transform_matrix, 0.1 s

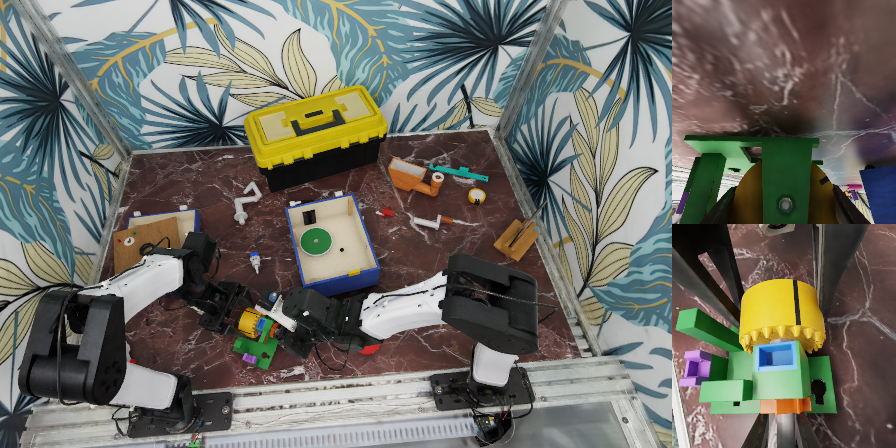R 138 102 49, 19 67 -72, 89 -43 -17, 19. L 173 178 45, -17 -52 -84, 92 -38 4, 60. Camera -139 -7 882, 55 -3 -84, -8 -100 -1
right matrix: 0.425 0.885 0.189 0.138 0.606 -0.434 0.667 0.102 0.673 -0.169 -0.720 0.049; gripper: 0.019
left matrix: 0.340 0.924 -0.175 0.173 0.766 -0.380 -0.518 0.178 -0.546 0.042 -0.837 0.045; gripper: 0.060

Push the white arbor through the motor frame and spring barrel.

right matrix: 0.420 0.889 0.182 0.135 0.629 -0.430 0.648 0.094 0.655 -0.157 -0.739 0.048; gripper: 0.025
left matrix: 0.363 0.917 -0.166 0.175 0.778 -0.396 -0.488 0.183 -0.513 0.048 -0.857 0.042; gripper: 0.018
